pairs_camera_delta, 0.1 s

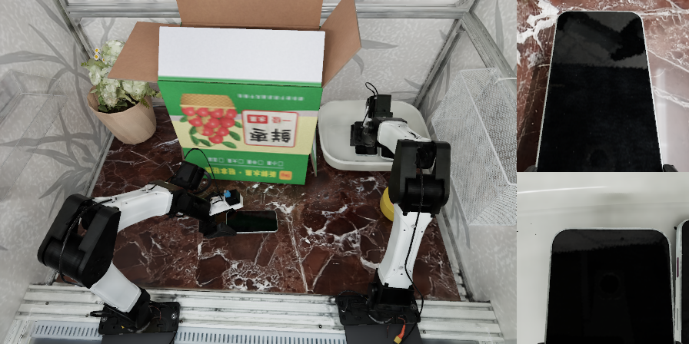R 361 -115 1047, 14 -1 99, 99 4 -14, 72. L -76 142 892, 74 40 55, 6 77 -64, 71. Camera 878, -3 -56 -83

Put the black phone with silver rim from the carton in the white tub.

R: position x=+15 y=-13 z=+20 rotation rx=+1.4 ry=-0.5 rz=+5.5 grip=-16 | L: position x=+14 y=-25 z=-12 rotation rx=+4.3 ry=+4.6 rz=-1.2 grip=-15
